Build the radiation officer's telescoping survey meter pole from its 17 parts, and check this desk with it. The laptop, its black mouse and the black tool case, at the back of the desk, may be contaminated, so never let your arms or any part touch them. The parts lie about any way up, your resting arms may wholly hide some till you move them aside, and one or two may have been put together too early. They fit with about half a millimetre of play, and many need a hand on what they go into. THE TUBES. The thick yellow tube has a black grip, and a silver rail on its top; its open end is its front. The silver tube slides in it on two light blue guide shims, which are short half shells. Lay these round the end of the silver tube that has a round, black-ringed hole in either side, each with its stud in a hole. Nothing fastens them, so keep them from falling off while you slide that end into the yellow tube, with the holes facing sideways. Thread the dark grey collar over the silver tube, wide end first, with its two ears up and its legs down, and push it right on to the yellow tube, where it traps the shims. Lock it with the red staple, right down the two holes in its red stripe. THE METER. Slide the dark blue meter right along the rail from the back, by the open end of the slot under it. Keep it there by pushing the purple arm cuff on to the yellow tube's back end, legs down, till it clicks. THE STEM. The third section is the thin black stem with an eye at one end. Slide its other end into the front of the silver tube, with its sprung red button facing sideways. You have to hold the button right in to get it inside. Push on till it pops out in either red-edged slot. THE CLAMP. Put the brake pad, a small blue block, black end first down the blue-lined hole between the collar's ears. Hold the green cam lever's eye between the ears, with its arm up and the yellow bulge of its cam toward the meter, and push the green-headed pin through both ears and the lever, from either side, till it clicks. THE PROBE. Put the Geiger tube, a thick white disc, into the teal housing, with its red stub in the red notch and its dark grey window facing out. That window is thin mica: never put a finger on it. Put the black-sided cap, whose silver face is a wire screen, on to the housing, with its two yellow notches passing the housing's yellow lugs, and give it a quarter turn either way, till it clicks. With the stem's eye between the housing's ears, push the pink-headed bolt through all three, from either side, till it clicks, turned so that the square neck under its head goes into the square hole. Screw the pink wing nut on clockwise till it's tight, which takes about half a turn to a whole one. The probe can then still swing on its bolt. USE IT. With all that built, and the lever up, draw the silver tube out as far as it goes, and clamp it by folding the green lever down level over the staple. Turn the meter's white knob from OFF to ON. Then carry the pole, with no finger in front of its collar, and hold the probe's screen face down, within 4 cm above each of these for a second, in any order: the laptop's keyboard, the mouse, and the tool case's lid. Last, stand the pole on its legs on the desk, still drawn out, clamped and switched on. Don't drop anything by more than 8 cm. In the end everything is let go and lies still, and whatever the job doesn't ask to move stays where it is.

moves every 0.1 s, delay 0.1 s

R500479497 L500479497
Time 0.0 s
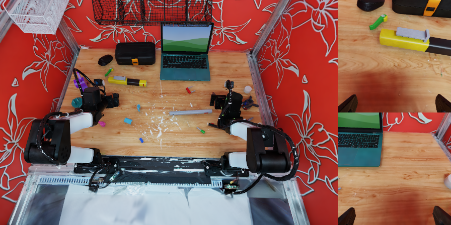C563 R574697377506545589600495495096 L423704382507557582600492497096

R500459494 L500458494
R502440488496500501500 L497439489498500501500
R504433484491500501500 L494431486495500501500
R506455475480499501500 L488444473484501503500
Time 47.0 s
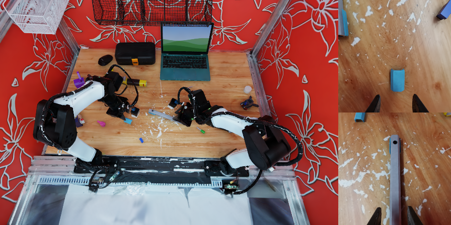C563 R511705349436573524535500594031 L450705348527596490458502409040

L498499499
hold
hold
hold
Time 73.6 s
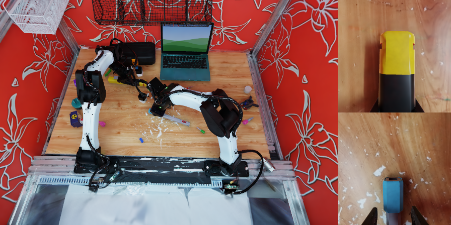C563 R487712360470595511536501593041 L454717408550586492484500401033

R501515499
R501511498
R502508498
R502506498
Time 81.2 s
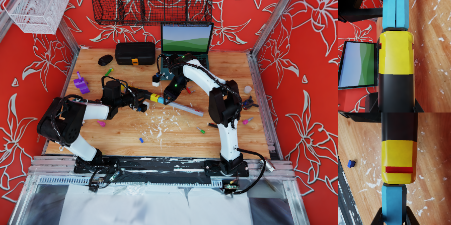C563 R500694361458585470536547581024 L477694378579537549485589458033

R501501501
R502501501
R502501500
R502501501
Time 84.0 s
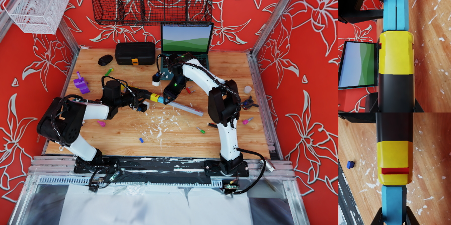C563 R500694362459586470538547580024 L477694378579537549485589458033

R498502500
R497501501
R496501501
R496501501
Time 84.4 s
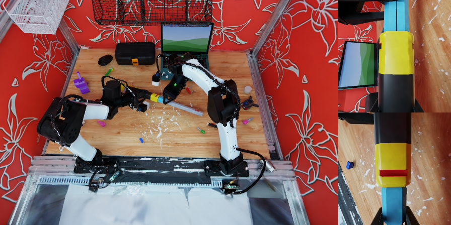C563 R500694362459586470538547580024 L477694378579537549485589458033

R496501500
R495500500
R494500500
R493500501
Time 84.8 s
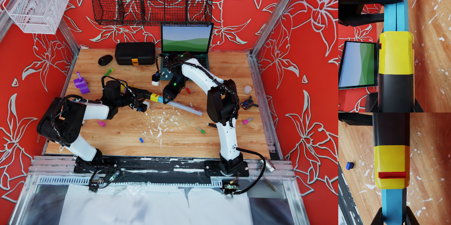C563 R499694362459586469538547580024 L477694378579537549485589458033

R494501501
R496501500
R496501500
R496501500
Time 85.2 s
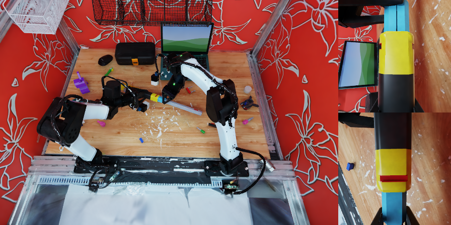C563 R499694363459586469538547580024 L477694378579537549485589458033

R497501500
R497501501
R497500501
R497501501
R497500501
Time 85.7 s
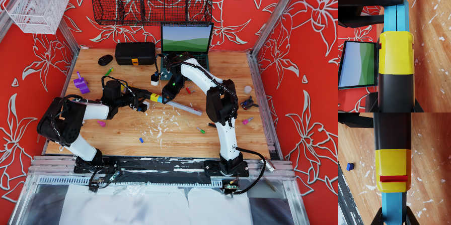C563 R499694363459586469539547579024 L477694378579537549485589458033

R498500500
R498500500
hold
R498500500499498500500
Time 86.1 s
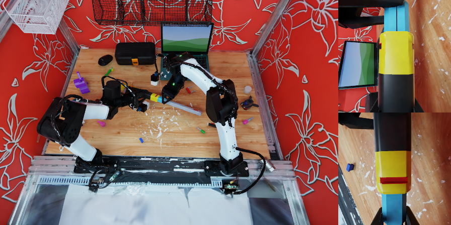C563 R498694363459586469539547579024 L477694378579537549484589458033

R497500501499497499500
R495499502499499498500
R496499501499501498500
R497499500500503499500
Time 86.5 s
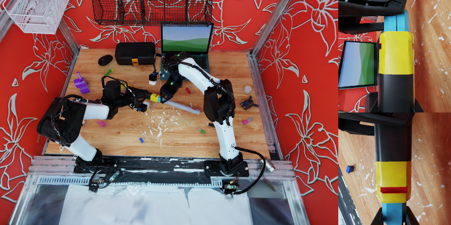C563 R496695364460586469538547580024 L477694378579537549484589458033

R498499500501504501500
R497500501501502502500
R497500501501500503500
R497497502501499501500 L501496501
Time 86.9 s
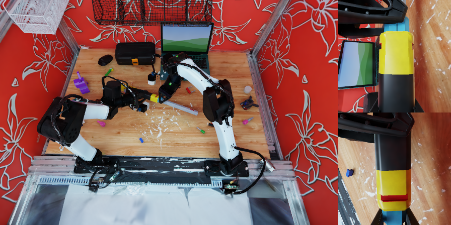C563 R494696364459586470539547579024 L477695378579538549484589457033

R497496501499499499500 L501496501
R498496501 L501497500
R500497500 L500498500
R503498498
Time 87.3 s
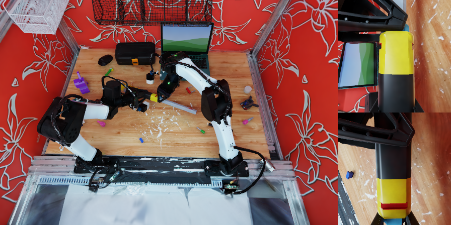C563 R493695365459586470538546580024 L477695378579537549484589457033

R503498499
R503498499
R503498499
R502498499
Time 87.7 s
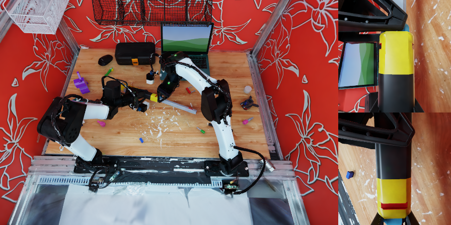C563 R493695365459586470538546580024 L477695378579537549484589457033

R502499499
R502499499
hold
hold
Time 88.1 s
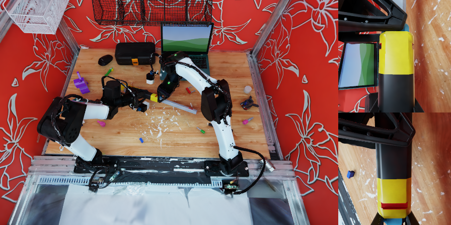C563 R493695365459586469538547580024 L477694378579537549485589457033

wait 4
R501500499500500500514
R501500499500500500514
R501500499500500500509
hold
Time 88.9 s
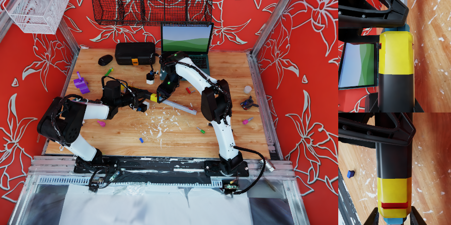C563 R493695365459586469538547580037 L477694378579537549485589457033

hold
hold
R514499494
R527497489
R527493490
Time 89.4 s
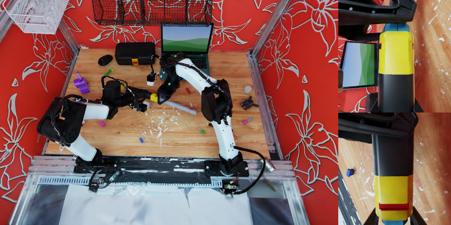C563 R495697362461586466539548578037 L477694378579537549485589458033

R530486496505500504500
R531486497507500505500
R527491495505500504500
R527492495505499503500
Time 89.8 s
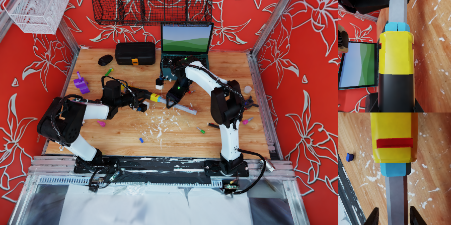C563 R506695357460585466540549577037 L477694378579537549485589458033

R525493496505499503500
R526494494504499503500
R519493497504499502500
R515493499504499502500
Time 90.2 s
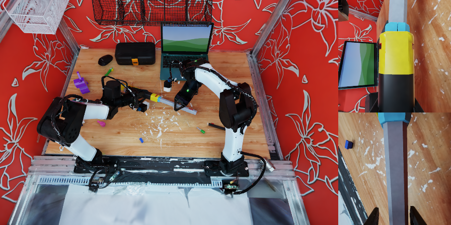C563 R515695354459585467540549578037 L477694378579537549485589458033

R513494498504499502500
R515496497503499502500
R514495499503500501500
R511494500503499501500
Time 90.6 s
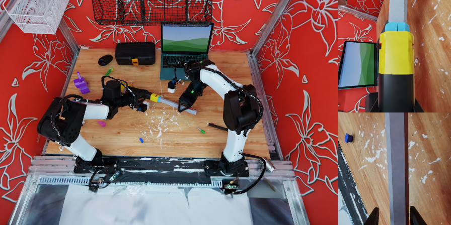C563 R519694352458585468539549578037 L477694378579537549485589457033

R510495499503499501500
R510496498
R511496497
R510495498
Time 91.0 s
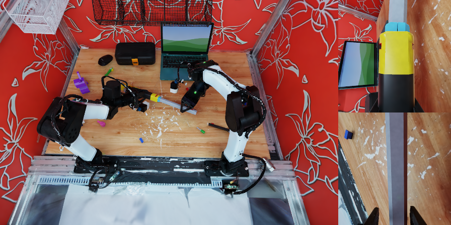C563 R521694351458585468538548579037 L477694378579537549485589457033

R508495499
R506495500
R504496500
R504497500
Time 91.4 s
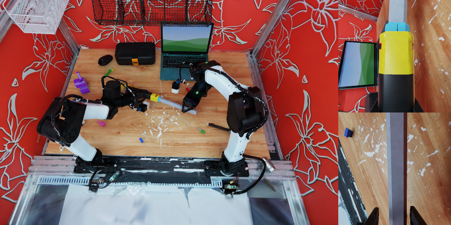C563 R523694351458585469537548580037 L477694378579537549485589458033

R504497500
R504497500
R503497500
R503498499
R502499499
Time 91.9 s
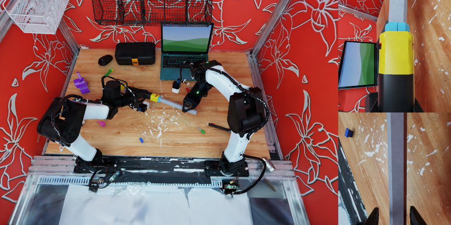C563 R523693351457585470537547580037 L477694378579537549485589458033

hold
hold
hold
hold
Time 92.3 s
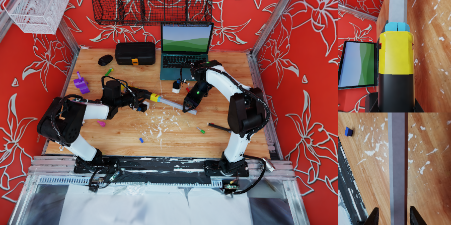C563 R523693351458585470537547580037 L477694378579537549485589458033

hold
R500500501
R501500502
R501500502
R500500502
R500500502
hold
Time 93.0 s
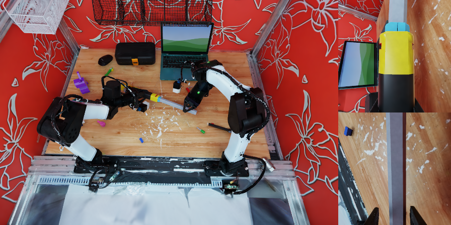C563 R524693351458585470538547580037 L477694378579537549485589458033

R499500502
R499500502
R499500502
R499500502
R499500502
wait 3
R500502500
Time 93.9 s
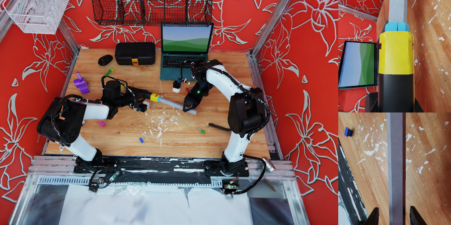C563 R524692351458586470537546580037 L477694378579537549485589458033

R500502500499500501479
R500502500499500501479
R500501500500500501489
hold
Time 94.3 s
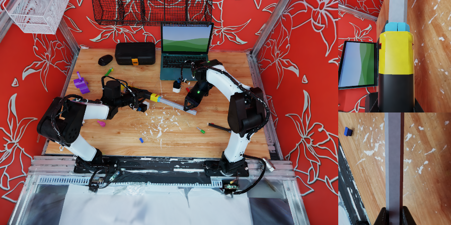C563 R524692351458585470537547580019 L477694378579537549485589457033

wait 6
R494501502
R488501504499499499500
R483501506499500499500
R479500509499502499500
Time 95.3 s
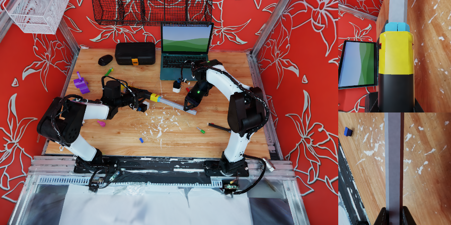C563 R524693352458585469537547580019 L477695378578537549484589457033

R475500509 L502498498
R472499510502503501500 L504497498
R469499510502502503500 L505497497501503498490
R467498511503502505500 L506496497501503498490
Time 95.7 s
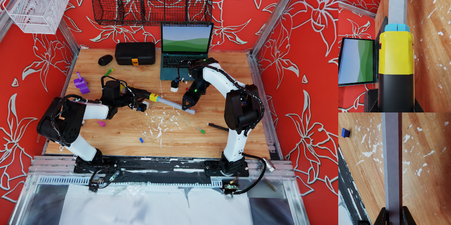C563 R522694353461586467539548579019 L475695379577539551484589457033

R465497512503501507500 L506496497501503498490
R466496511503501507500 L508495497501503498490
R465496511503501507500 L509495496500503498490
R463495512504501508500 L510495496500503497490
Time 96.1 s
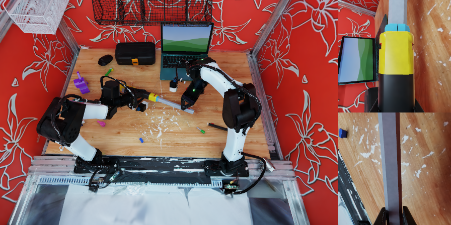C563 R521694354463587466540547578019 L474696379576539551484589457033

R461495512504501508500 L510495495500504497490
R458494513504501508500 L511494495500504497490
R459494513504501509500 L512494495500504497490
R460494511504501510500 L513494494500505497490
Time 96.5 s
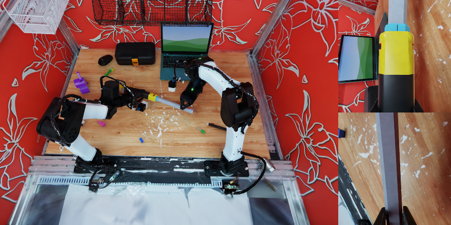C563 R521695354466587465541547578020 L473696380575539553484589457033

R461494510505501511500 L514493493500505496490
R462493510505501511500 L514493493501506496490
R462493511505501512500 L514493493501506496490
R462493511505501512500 L515492493501506496490
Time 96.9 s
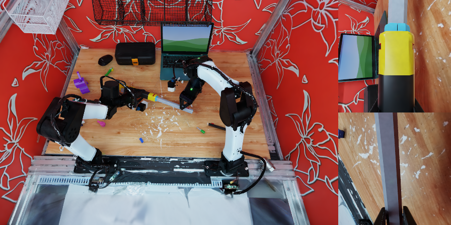C563 R520695354467587465542547577020 L473696380575540553484589457033

R462493511505501512500 L515492493501506496490
R462493511505501512500 L515492493501506496490
R462493511505501512500 L515492493501506496490
R462493511505501512500 L515492493501506496490
R462493511506501512500 L515492493501506496490
R462493511505501512500 L515492493501506496490
R462493511505501512500 L515492493501506496490
R462493511506501512500 L515492493501506496490
R500500500500500500500 L515492493501506496490
L515492493501506496490
L515492493501506496490
R496500502 L511493495501505496490
R496501502 L505494497500503497490
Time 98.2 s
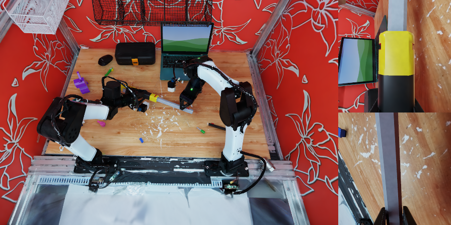C563 R520695354466587464541548577020 L476696379576539551483589457033

R497501503 L504495498500503497490
R497501503 L502497499500502498490
R497501503 L500499500500500500490
R498501502 L498501501
R498501502
R498501502
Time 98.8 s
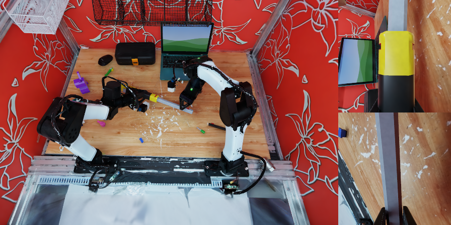C563 R520694354466587464541548577020 L476696379577539551483589457033

R499501502
R499501502
R499501502
hold
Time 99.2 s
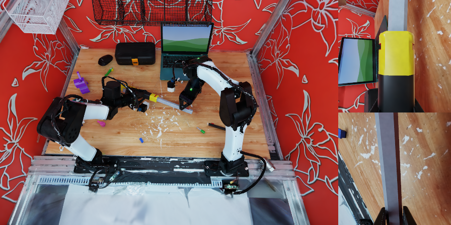C563 R520695354466587464542548577020 L475696379576539551483589457033

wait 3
R493499505
R485498509500499500500
R480498511500500500500
R477500510500501500500 L502501498
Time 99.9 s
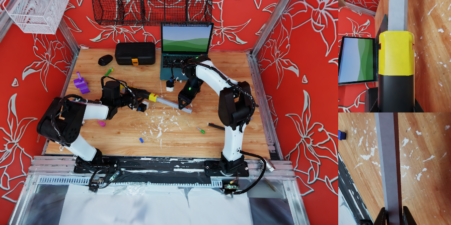C563 R518694355467587464542547578020 L475696379576539552484589458033

R479500508500502501507 L503501498
R479501509500503502500 L503501498
R478501511501502504500 L503501498
R476501512501501505500 L503500498
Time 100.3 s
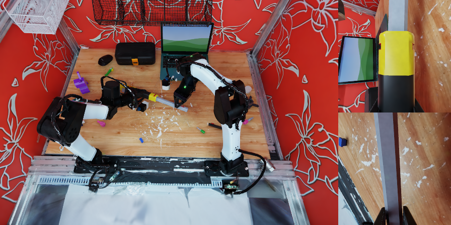C563 R514694356469588464543547577020 L474696379576539552484589457033

R476501512502500505500 L503500498
R480500510502501505500 L503500498
R485500508501501504500
R485499509501500504500
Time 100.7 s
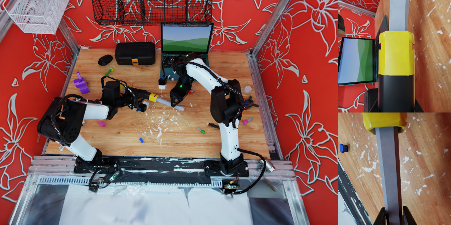C563 R510695358468588464543547577020 L475696379577539551484589457033

R483500510501500504500
R483500510501500503500
R489499508 L497500502
R492499507 L497500502
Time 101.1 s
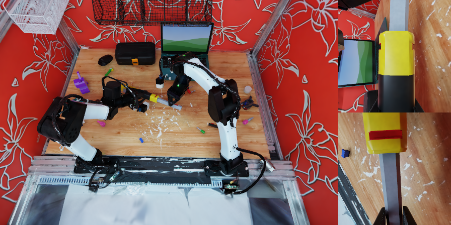C563 R506695359467588464543547577020 L476696378577539550484589457033

R496499505 L497500502
R497499505 L497500502
R498499505 L497500502
R498499505 L497500502
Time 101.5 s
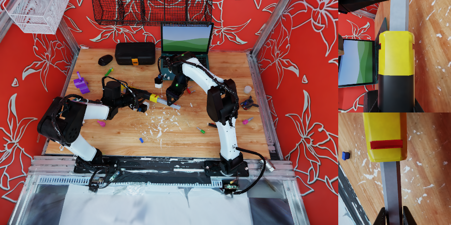C563 R505695360467588464543547577020 L476696378578539550484589457033

R498499504 L497500502
R498499502 L497500502
R498499502 L497500502
R499499502 L498500502
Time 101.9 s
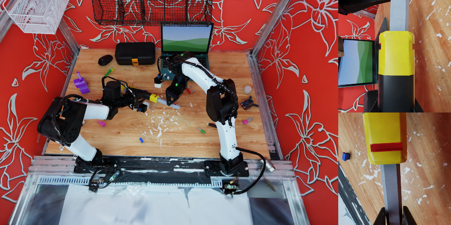C563 R505695360467587464542547577020 L476696378577539550484589457033

R499499502 L498500501
L498500501
L498500501
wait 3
R495499502499498500500
R492498504
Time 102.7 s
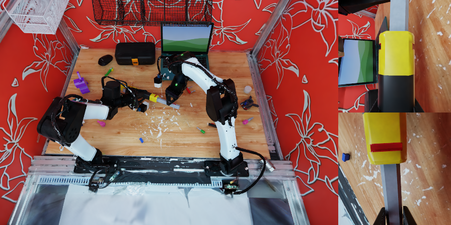C563 R504695361467587465542547578020 L476696379577539551483589458033

R492499503
R495500498498500498500 L501502498
R496500496498502497500 L502502497
R494500496499504498500 L502502497
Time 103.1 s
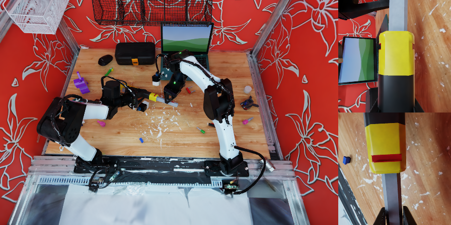C563 R502695363466587464540548578020 L475695379576538552484589458033

R494501497499505499500 L502502497
R495502497500503500500 L502503497
R496502498500501501500 L502503497
R496501498499500500500 L502502498
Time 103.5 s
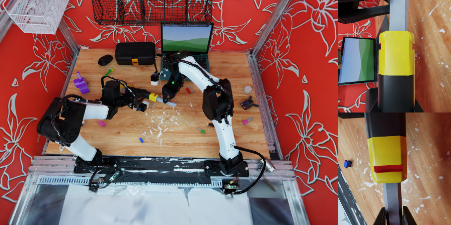C563 R500695363465587465541548578020 L475695379576539552484589458033

R494500499499500498500 L502501498
R495500499 L502501498
R497500498 L501501499
R502501495498501496500
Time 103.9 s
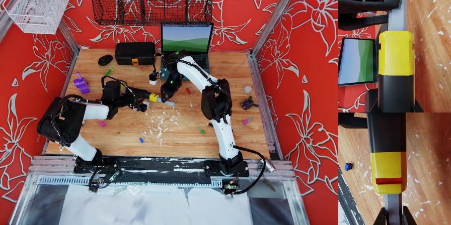C563 R498695365463587466539548579020 L476695379577539551484589457033

R503501495498501496500
R503501495498501496500
R503501495498501496500
R504501495498501497500
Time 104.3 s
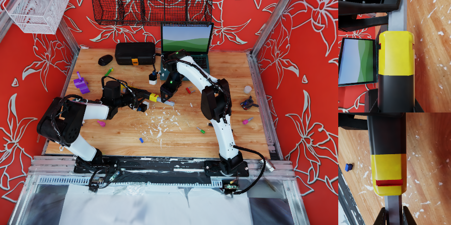C563 R497695365463587466540548578020 L476695379577539551484589457033

R504502495498500497500
R505502496498500497500 L499502501
R505502496499500497500 L499502501
R504502497 L499502501
R504502498 L499501501
R504502498 L498501501
R504502498 L498501501
R504502498 L498501501
R503501498 L498501501
R503501498 L498501501
